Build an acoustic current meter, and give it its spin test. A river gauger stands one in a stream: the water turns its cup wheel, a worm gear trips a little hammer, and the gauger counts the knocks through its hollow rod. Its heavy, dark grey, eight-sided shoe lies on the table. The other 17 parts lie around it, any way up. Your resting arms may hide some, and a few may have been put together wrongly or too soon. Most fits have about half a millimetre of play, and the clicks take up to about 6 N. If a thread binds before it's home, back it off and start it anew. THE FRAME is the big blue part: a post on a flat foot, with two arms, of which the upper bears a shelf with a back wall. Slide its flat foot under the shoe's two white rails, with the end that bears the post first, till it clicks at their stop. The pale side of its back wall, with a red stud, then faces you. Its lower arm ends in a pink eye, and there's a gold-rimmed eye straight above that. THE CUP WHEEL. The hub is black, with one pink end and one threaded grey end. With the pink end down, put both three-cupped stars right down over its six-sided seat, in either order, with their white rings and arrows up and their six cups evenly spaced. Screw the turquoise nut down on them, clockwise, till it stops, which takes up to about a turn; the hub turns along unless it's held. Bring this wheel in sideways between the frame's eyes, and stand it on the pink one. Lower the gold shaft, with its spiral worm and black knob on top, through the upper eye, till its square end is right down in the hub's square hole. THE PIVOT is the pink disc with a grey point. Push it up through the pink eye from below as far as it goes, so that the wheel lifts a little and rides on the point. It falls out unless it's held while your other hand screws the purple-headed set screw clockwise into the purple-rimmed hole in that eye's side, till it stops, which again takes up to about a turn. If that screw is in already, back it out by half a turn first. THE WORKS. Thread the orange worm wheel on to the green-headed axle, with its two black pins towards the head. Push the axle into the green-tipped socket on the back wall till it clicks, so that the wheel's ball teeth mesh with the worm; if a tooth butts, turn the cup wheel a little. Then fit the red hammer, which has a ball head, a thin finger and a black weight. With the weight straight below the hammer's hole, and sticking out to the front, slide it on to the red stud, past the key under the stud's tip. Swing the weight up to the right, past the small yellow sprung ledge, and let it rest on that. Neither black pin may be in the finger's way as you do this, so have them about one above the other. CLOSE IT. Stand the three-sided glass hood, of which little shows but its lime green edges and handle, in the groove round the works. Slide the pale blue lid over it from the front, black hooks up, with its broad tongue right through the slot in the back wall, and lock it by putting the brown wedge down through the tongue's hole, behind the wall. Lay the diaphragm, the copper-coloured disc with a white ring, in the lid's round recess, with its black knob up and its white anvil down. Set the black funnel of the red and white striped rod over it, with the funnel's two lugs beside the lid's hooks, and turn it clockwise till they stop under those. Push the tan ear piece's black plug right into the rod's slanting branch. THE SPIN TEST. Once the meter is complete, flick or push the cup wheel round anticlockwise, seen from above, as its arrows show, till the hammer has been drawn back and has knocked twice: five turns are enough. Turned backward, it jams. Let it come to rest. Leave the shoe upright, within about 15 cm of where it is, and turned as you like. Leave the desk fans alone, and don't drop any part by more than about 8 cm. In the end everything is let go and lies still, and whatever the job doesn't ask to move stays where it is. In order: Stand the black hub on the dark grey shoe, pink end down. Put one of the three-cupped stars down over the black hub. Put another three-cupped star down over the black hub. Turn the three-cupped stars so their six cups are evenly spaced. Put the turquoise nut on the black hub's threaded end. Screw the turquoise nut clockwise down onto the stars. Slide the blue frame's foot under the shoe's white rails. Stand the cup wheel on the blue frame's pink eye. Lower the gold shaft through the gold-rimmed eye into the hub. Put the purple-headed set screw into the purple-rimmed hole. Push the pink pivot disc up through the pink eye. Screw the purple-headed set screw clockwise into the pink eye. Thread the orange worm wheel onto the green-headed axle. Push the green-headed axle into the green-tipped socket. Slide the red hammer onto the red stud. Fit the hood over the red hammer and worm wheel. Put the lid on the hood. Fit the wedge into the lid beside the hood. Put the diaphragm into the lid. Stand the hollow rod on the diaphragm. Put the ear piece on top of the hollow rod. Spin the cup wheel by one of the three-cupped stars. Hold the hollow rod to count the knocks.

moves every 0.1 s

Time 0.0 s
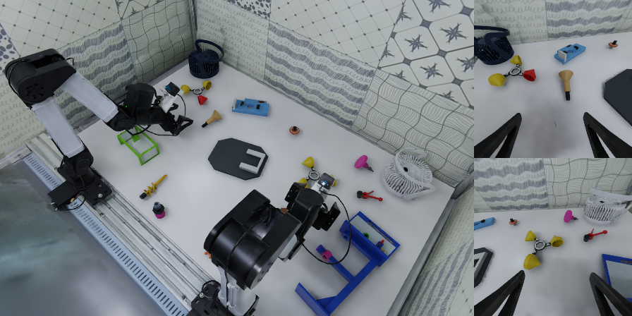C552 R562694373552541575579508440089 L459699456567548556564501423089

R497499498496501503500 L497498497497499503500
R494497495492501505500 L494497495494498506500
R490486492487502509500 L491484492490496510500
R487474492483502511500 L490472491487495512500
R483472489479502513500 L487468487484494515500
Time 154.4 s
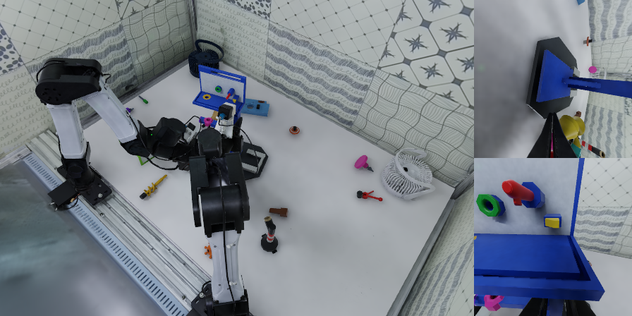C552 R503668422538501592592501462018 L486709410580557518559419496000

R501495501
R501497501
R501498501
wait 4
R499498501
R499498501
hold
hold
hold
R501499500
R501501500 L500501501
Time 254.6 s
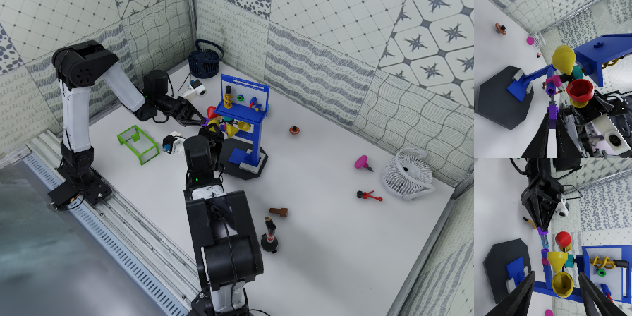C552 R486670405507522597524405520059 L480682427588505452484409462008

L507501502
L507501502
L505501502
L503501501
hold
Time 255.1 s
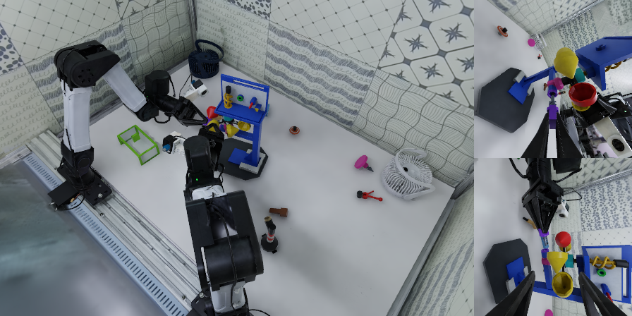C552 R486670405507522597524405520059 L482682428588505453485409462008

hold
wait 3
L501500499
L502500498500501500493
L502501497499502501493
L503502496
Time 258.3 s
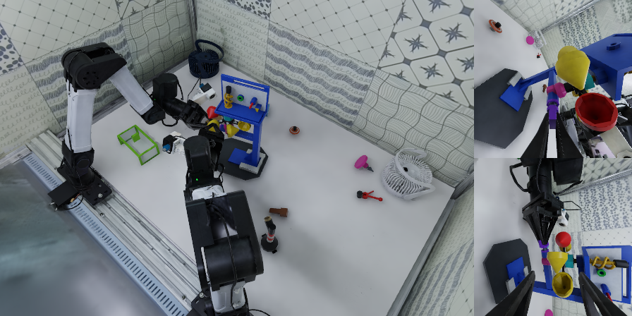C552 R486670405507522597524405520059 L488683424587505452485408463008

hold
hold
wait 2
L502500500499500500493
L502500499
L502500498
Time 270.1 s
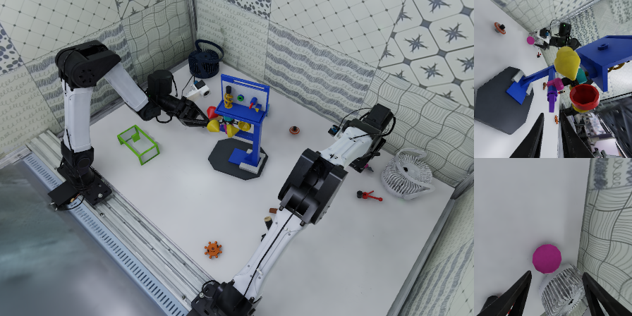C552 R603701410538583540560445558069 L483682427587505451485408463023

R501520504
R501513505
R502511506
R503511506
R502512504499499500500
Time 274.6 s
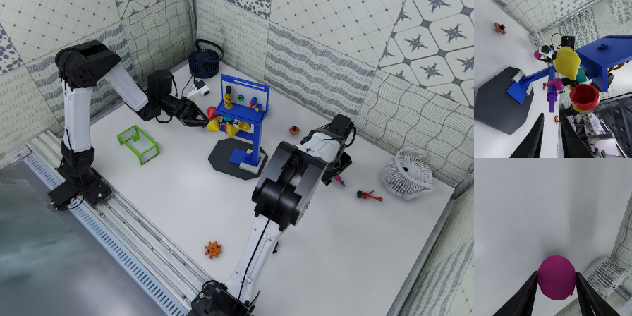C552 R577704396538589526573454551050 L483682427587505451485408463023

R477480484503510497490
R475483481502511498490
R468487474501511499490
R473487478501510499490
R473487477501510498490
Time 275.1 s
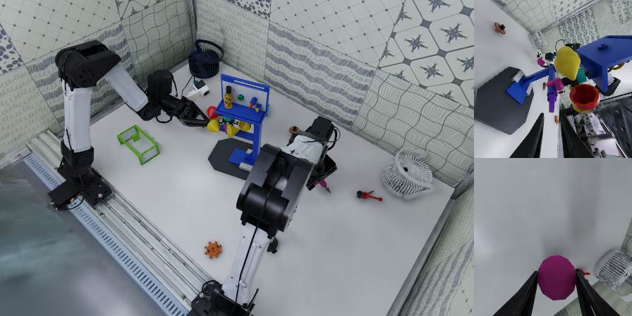C552 R565703390539590522577456546050 L483682427587505451485408463023

R472487475500511498490
R465489470499512499490
R473489476500510499490
R473490475500511499490
R472491472499512498490
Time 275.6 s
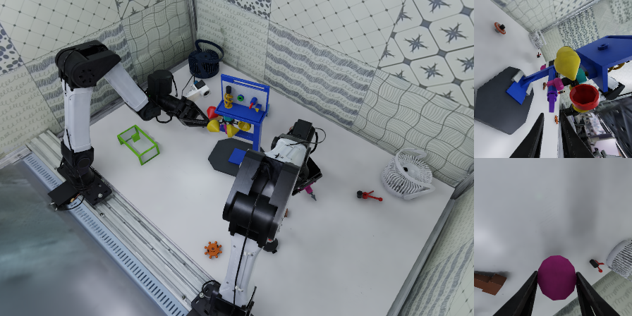C552 R553702383539591517581458540050 L483682427587505451485408463023

R465492468498512498490
R473491475499510498490
R475491473500511498490
R474492471500512498490
R468493465498513498490
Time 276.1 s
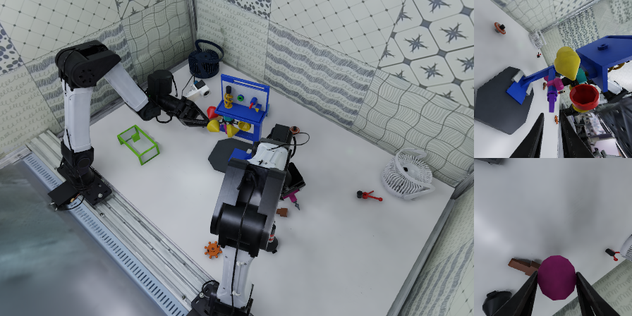C552 R540701375539591511585459534050 L483682427587505451485408463023

R475492473499510498490
R476492472499511498490
R475494469499512498490
R468494464498512498490
R463494463498512498490
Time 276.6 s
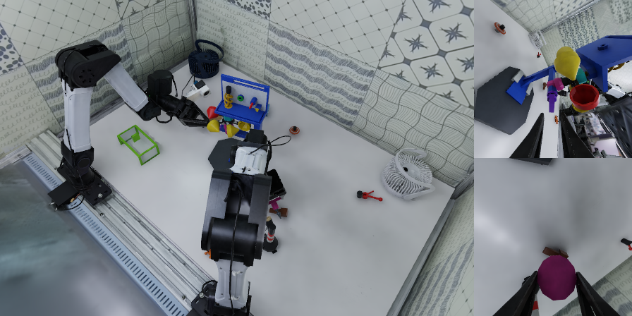C552 R527700369539592507588461527050 L483682427587505451485408463023

R465493462498514498490
R467494462498515498490
R467494463498515498490
R467495464498515498490
R468496465498515498490
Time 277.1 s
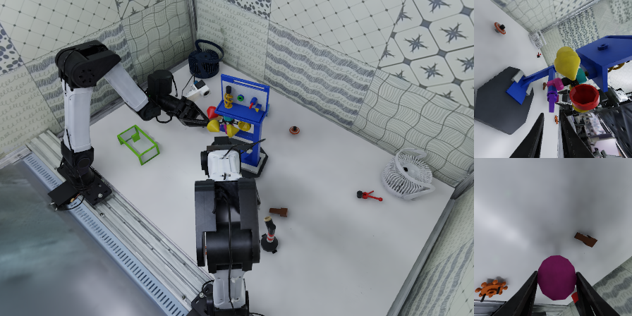C552 R510699360538593501591463519050 L483682427587505451485408463023

R468497478500514496490
R468497491501514493490
R474498499501512492490
R476498510503512491490
R478498513503511489490
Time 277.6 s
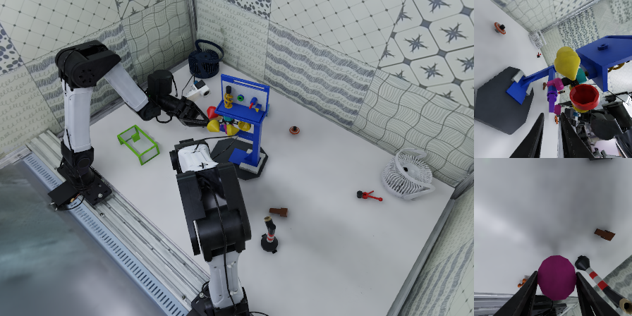C552 R495701362541591498591459509050 L483682427587505451485408463023

R477497517503510488490
R478497517503509488490
R482496513503508489490
R488495510503507489490
R492494506502506490490
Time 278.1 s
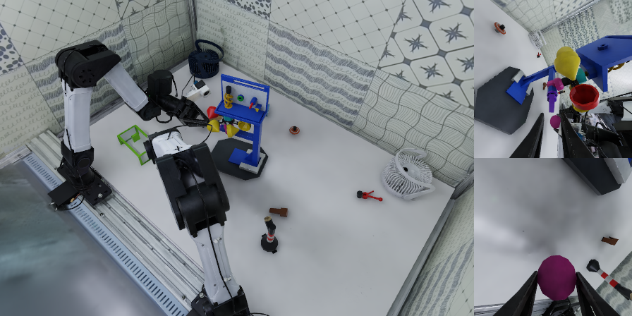C552 R482702372546589499589454500050 L483682427587505451485408463023

R497494502501505490490
R500494501500504491490
R502495500500502492490
R503495500500501493490
R503495499500500493490
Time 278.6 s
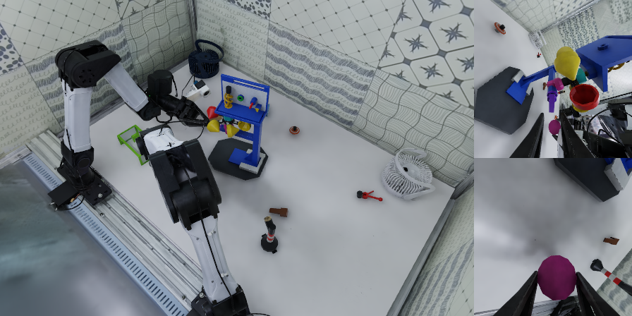C552 R478703375548588498587452497050 L483682427587505451485408463023

R503495500500500493490
R502495500500500494490
R502495500500500494490
R504495498500500494490
R506495497500500494490
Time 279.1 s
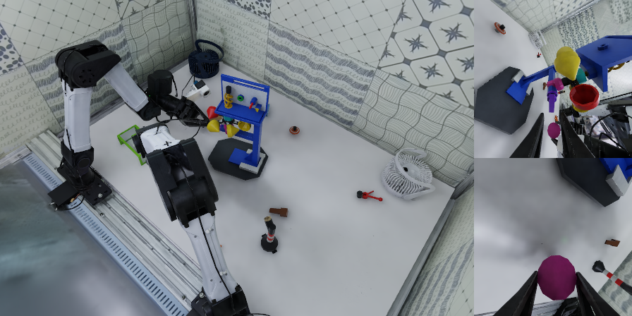C552 R476703378548588499588452496050 L483682427587505451485408463023

R508495495499500493490
R508495495499500493490
R508495495499500493490
R508494494500500494490
R507495495500500495490
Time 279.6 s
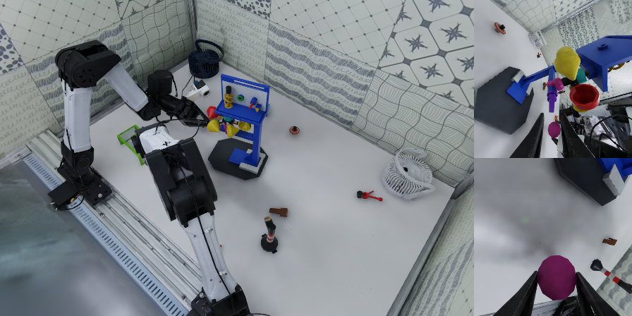C552 R476703377551586499586449496050 L483682427587505451485408463023

R506496496500500496490
R505497497
R503498497
R501499498
R501500498
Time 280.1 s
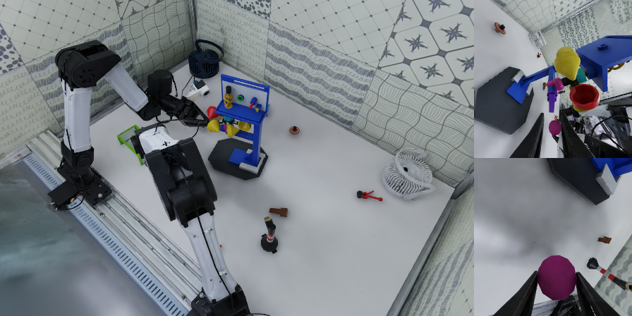C552 R478702377554584499584446496050 L483682427587505451485408463023

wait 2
R499499501
R499498501
R499498501
R499498501
R499498501
R499498501
R498503503502500502490
R497507505503500502490
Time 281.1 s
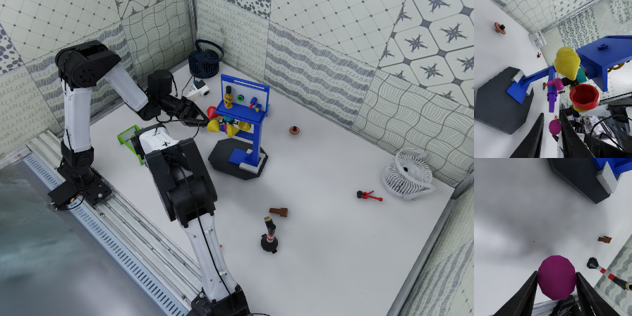C552 R478703376554584499584446496050 L483682427587505451485408463023

R497512504
R497513504
R497513503
R497512503
R498513502
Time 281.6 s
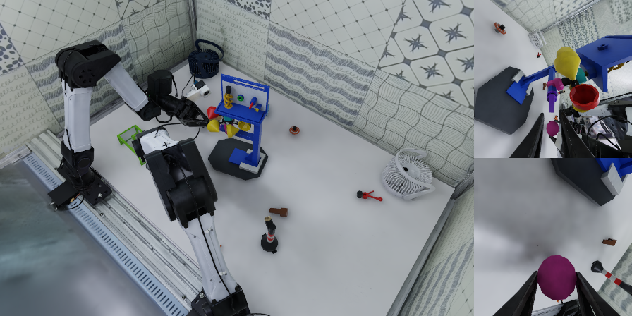C552 R477705377553585501585448494050 L483682427587505451485408463023

R499515500
R499515499
R500513498498500499490
R500510498497500498490
R500509498497500498490
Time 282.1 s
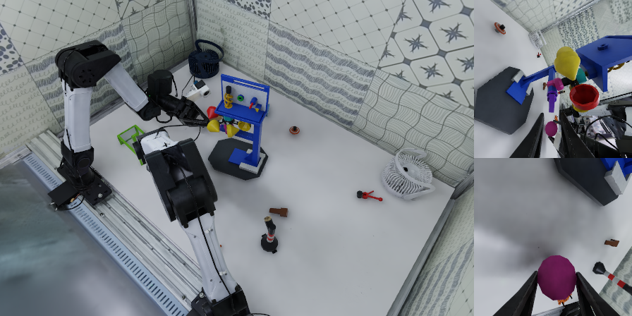C552 R477706377552585502585448494050 L483682427587505451485408463023

R500509498497500498490
R500509498497500498490
R500509498497500498490
R500508499497500499490
R500505500
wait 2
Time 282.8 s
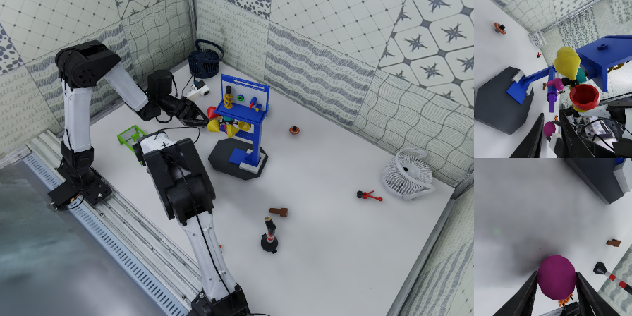C552 R478708376554584500584446496050 L483682427587505451485408463023

R499500501500500500514
R500500500500500500511
R500501500500500500510
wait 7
R499497497499500500500
R498493495498500500500
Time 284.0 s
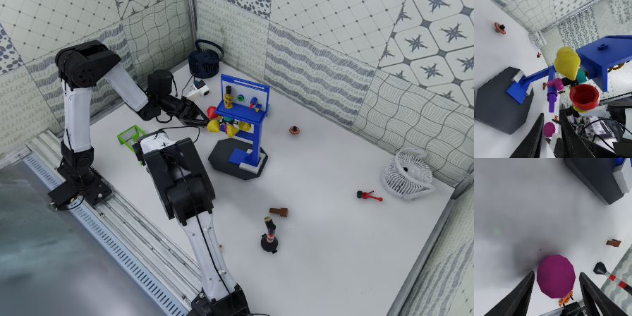C552 R477708376554584499584446496061 L483682427587505451485408463023

R493486494
R488478494497500501500
R484469495496495503500
R485464493495491505500
R494463489492485507500
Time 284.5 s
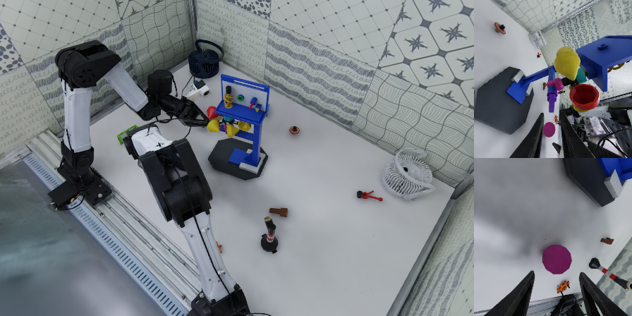C552 R473702376553585500585447502061 L483682427587505451485408463023

R501460487492481509500
R503456487492478512500
R505457484491476512500
R504461484490475512467
R504464484490474511467
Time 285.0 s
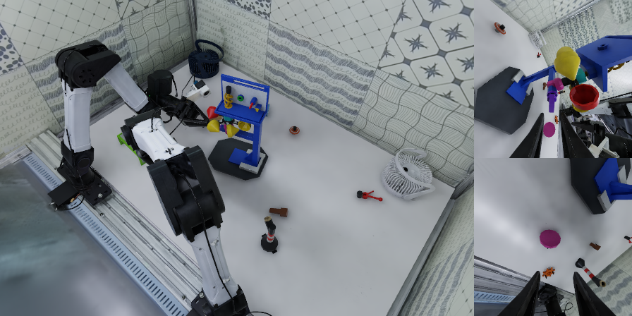C552 R473687373542591506587459527037 L483682427587505451485408463023

R503468486492473511483
R502470488493472511500
R501481495498471508500
R501492501502471506500
R501502503504470504500
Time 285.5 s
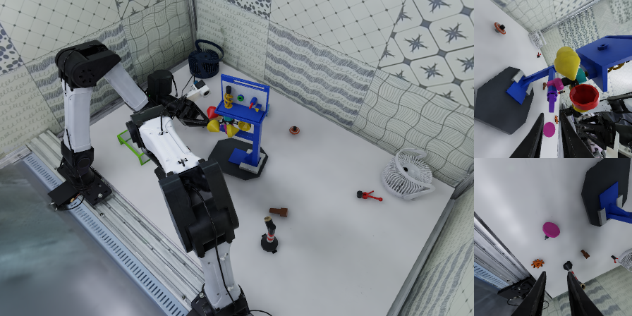C552 R474680369532594512576467556028 L483682427587505451485408463023

R501505507506470504500
R499504509507470505500
R496504510507470506500
R495503511508470506500
R495504511508470506500
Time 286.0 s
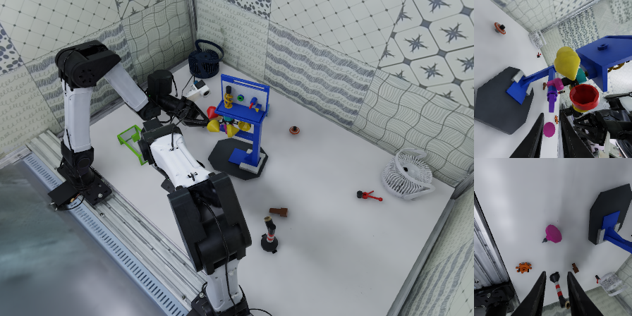C552 R477685368525594523554467578028 L483682427587505451485408463023

R495504511509469506500
R495503512509469506500
R494502512509469506500
R493502512510469506500
R493502511510468506500
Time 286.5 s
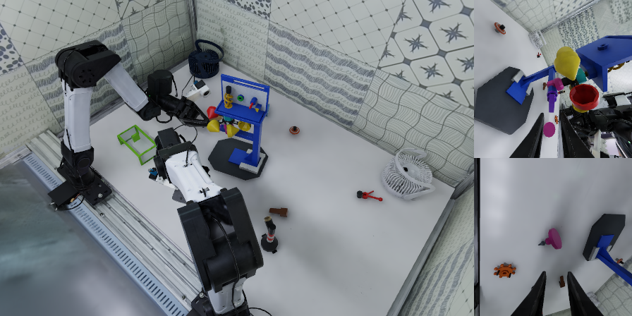C552 R479690368514594532526465590028 L483682427587505451485408463023

R493502511510468506500
R493501512510467505500
R492501511510467505500
R490497510509475505500
R491496509509477505500
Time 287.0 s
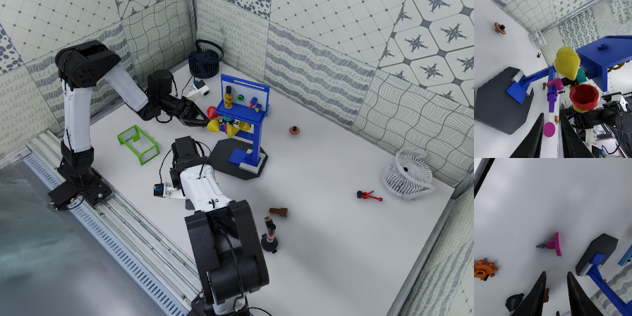C552 R481695369501593537498463593028 L483682427587505451485408463023

R491495509509478505500
R494497506508479505500
R495497505507483504500
R495497504506486504500
R495496504506489504500
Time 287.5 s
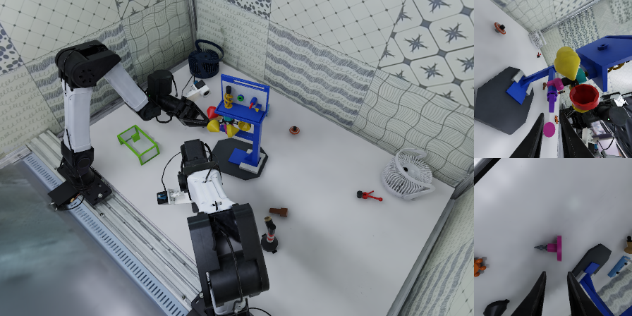C552 R482697369494592539482461590028 L483682427587505451485408463023

R495495504505492504500
R494493504505494504500
R493492504505496504500
R494492504505496504500
R494492504505497505500
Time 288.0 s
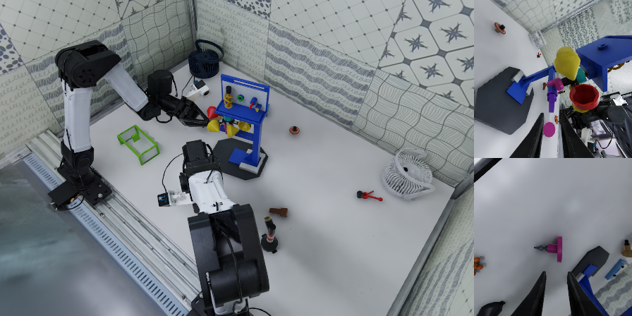C552 R481697369492591540479460589028 L483682427587505451485408463023

R495493503504497504500
R497495502503498503500
R498498501
hold
hold
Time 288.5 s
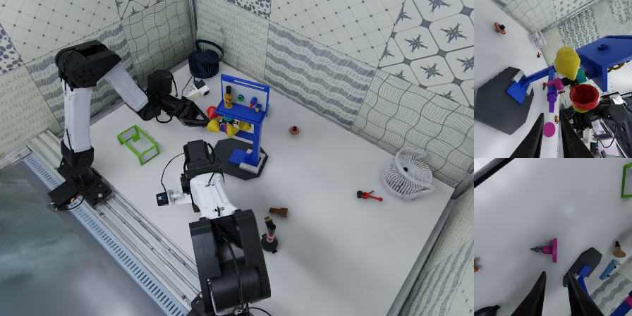C552 R480696370488590542478456587028 L483682427587505451485408463023

hold
hold
R499505503500501500500
R498510506501502501500
R496516507
R496520507
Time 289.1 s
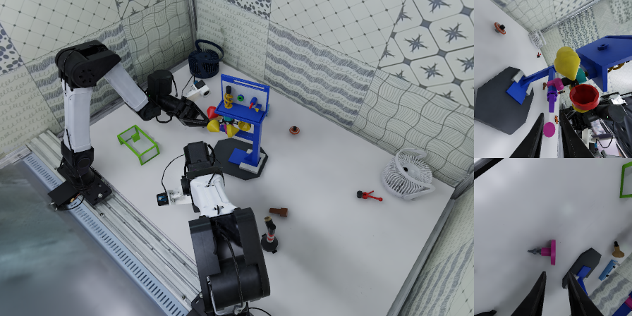C552 R480698371487589544478454586028 L483682427587505451485408463023

R495520507
R496515507
R497513506
R498513505
R498514503
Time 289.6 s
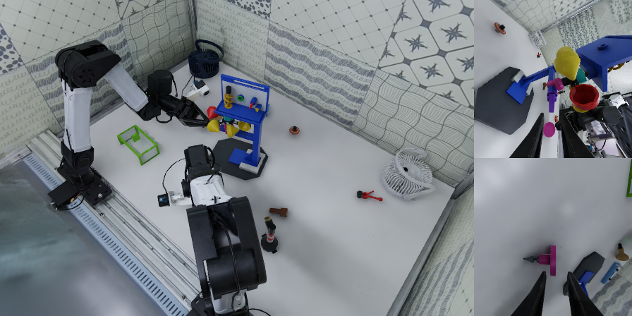C552 R479702373487589544478454586028 L483682427587505451485408463023

R498514502498502500500
R499512502497502500500
R500511501497502499500
R500509501
R500507501
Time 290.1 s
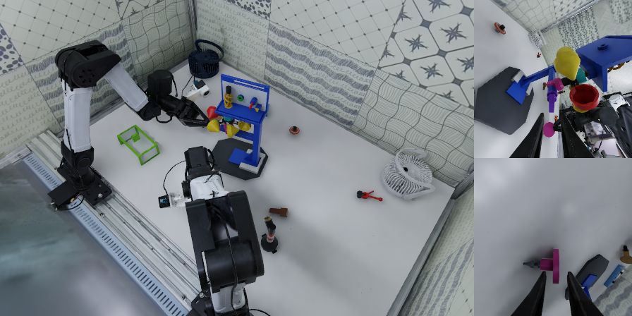C552 R479705374488589543478455587028 L483682427587505451485408463023

R500505501
R500505501
R500505501
R500505501
R500504501
hold
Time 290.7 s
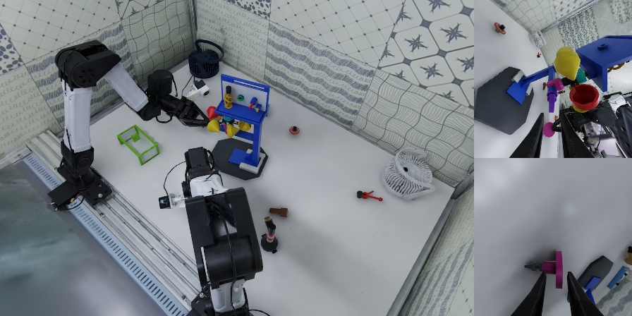C552 R479706373488590541479457588028 L483682427587505451485408463023

R500499502
R500498502
R499498502
R499498502
R499498502
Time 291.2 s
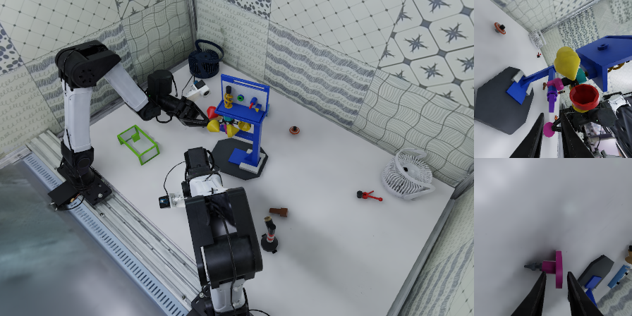C552 R479706373489590542480457588028 L483682427587505451485408463023

R499498502
hold
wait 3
R501501499
R501501498501499500500
R501501498
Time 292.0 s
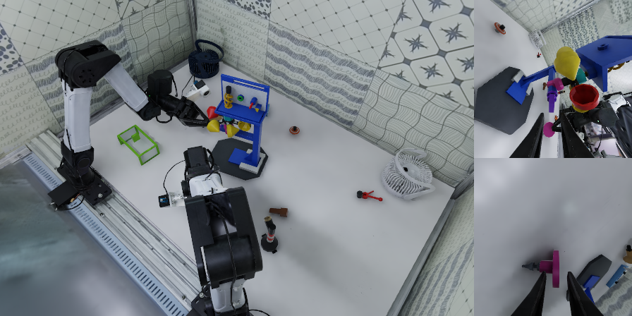C552 R479706374489590543480456587028 L483682427587505451485408463023

R501501498
R502502497
R502502496
R502502496
R501501496
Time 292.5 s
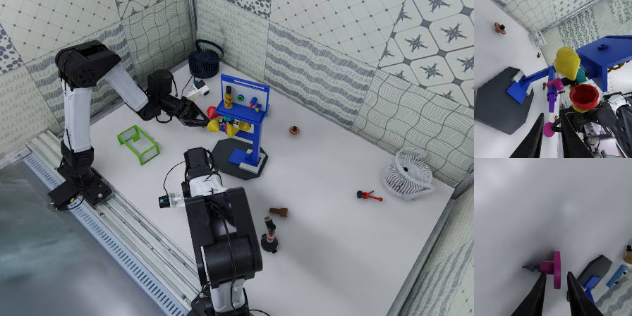C552 R479706374489590542479456587028 L483682427587505451485408463023

R501499499
R500498500
R500498501
hold
hold
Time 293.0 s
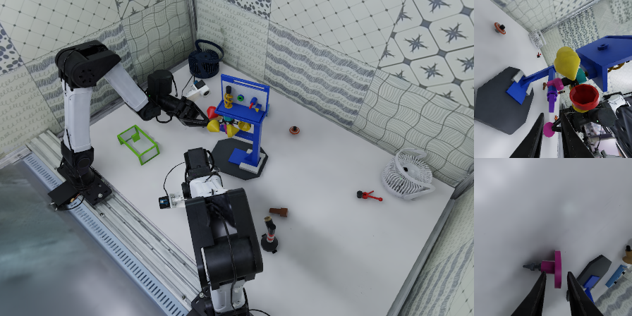C552 R479706374489590543479455587028 L483682427587505451485408463023

R499500499499500501472
R499500499499500501472
R499500499499500501490
R499500499499500500493
R500500499499500500493
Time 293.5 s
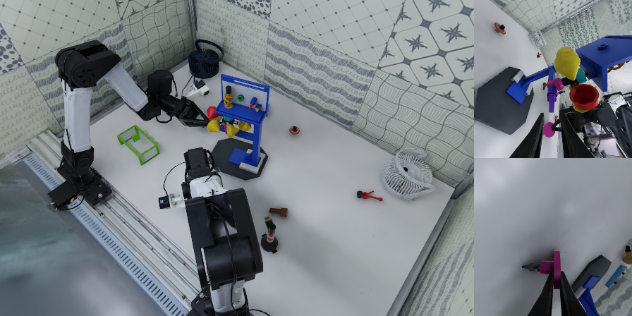C552 R479706374488590543479456587007 L483682427587505451485408463023

R500500499499500500493
hold
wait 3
R500496499 L498500504499496499500
R500493497498500500493 L496500507499492498500
R502483497499503500493 L492500508499489496500
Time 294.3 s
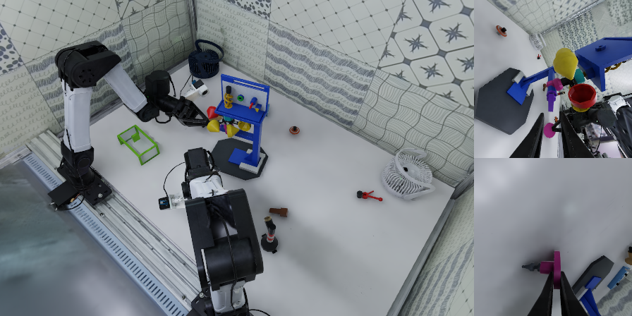C552 R479706372489591541478458588008 L482682428589504454485409462023

R503473499500506501493 L490501508499486494500
R508468497504512504493 L498502501499489495500
R513469493505518506493 L506503495499493496500
R516474487505523507493 L512500495499496497500
R519480484504526508493 L512502494499499499500
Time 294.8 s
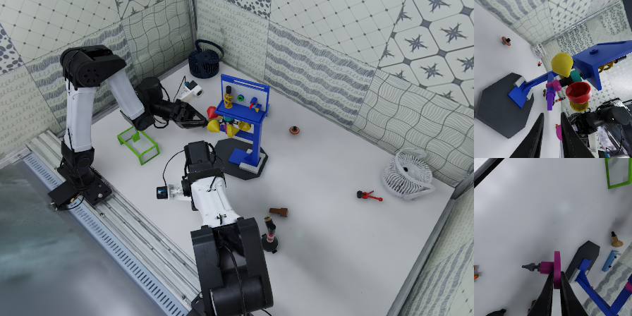C552 R481692370488587549494451587008 L482682427593499463483410461023

R520486481503527508493 L508504497
R521486481503528508493 L506505500
R520485482504529509493 L505505501
R519483483505529509493 L504505500
R518484483505529509493 L504505500
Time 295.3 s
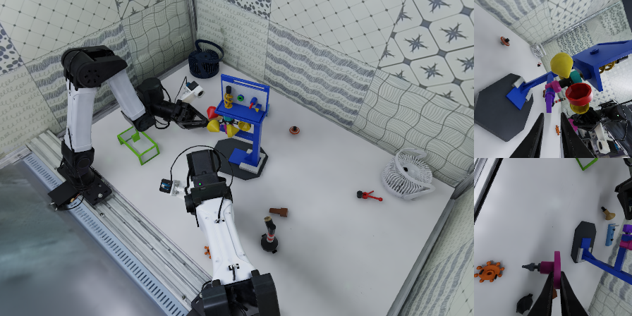C552 R486683363493582557526446580008 L482681427593499463483410461023

R518484483505528509493 L504505499
R518483484505528509493 L504504500
R518481485506528510493 L502503500
R519480486506529510493
R519478487507529510493
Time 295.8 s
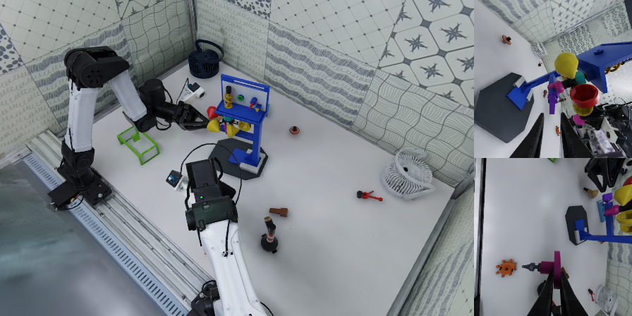C552 R490675357501577564555446564008 L483683427593500463485409462023

R516476491508528512493
R514473496511527513493
R509478507513525517493
R504485515514522519493
R501491521515521521493
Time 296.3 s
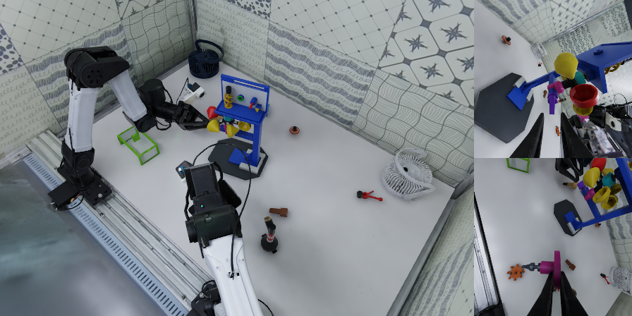C552 R493669355505572570578453543008 L483683427593499463484409462023

R499496524516520522493
R499498525517520523493
R498495526518520524493
R497493527519520524493
R496492526519519523493
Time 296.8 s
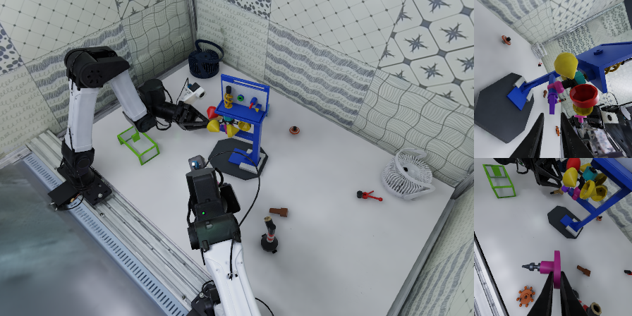C552 R491673360504564577594471520008 L483683427593499463484409462023

R497492525518518522493
R499491523517517520493
R499490521515516517493
R500492519514514515493
R500494516512512513493
